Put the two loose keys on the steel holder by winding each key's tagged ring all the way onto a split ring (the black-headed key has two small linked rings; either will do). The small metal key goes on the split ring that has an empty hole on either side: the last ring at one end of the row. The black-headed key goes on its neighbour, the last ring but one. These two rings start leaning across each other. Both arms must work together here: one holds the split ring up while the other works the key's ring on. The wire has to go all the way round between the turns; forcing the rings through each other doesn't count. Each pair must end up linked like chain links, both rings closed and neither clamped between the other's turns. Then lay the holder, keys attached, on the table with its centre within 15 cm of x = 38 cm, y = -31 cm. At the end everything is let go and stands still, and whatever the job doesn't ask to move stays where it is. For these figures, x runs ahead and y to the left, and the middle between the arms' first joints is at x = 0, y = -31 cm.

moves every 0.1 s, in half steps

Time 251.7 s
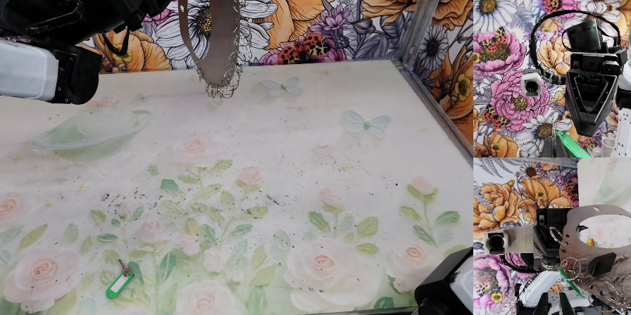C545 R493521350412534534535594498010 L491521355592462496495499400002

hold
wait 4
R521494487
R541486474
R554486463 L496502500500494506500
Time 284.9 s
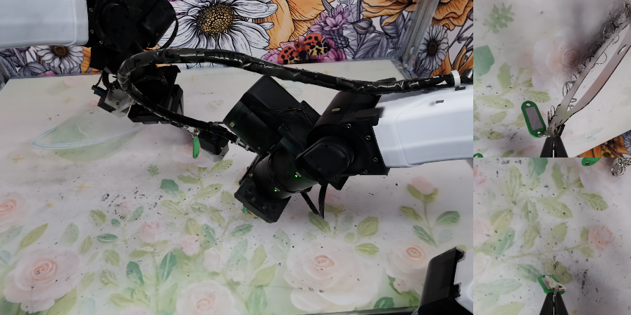C545 R502605340467584543552478583003 L473597376530592526517468593003

R498484528495504560500 L479408513514512493500
R498482528495504560500 L479408515516512493500
R498480530497504560500 L479406515518512493500
R498476528497504560500 L479404515518514493500
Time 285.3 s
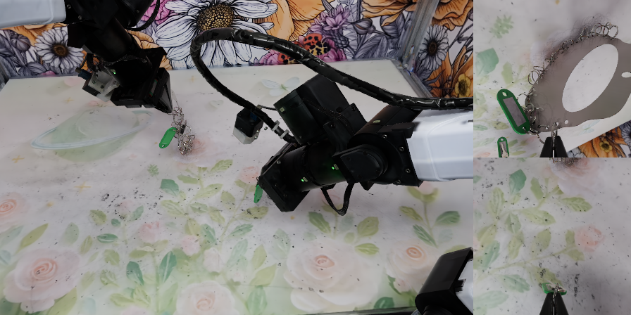C545 R508606346452575544564496577003 L468588377532591526521466592003

R496474528499504562500 L485412511520518495500
R498470528499504562500 L490420505522522499500
R489470515501498550500 L494430502522524501500
R478468505504494536500 L496430502522524501500
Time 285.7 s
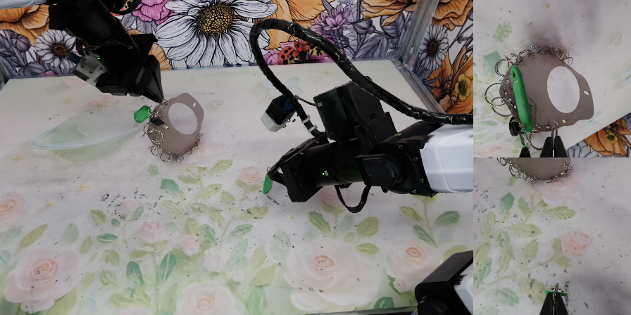C545 R512606352441566547569512571003 L466582376533591526529464589003

R472468496507490524500 L496430506524526501500
R478476493505490518500 L494426506526526501500
R484482491503492514500 L496432508530532504500
R486486491503494512500 L497438510532540506500
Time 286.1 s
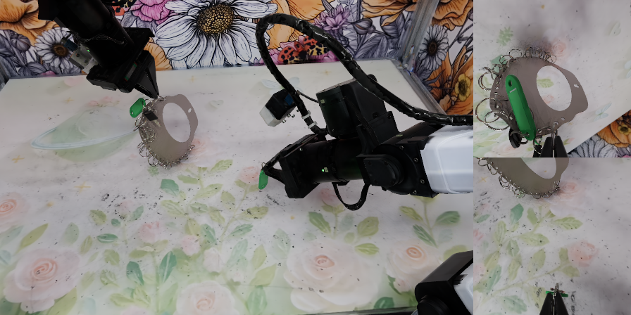C545 R510603352436561546566515573003 L465579374533591525542462582003

R488488491503496510500 L497444510534546508500
R494492496502498506500 L497448510536548508500
R496494498 L494448506536550508500
L492448500536552510500
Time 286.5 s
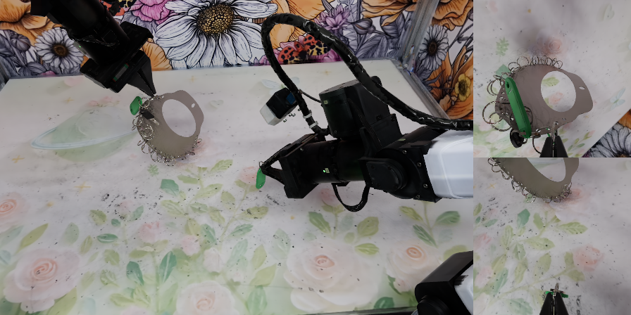C545 R509602351433558546565517574003 L464576372533591526561459567003

L488456491534552510500
L487464487533552512500
L485466483533552512500
L485464483533552512500
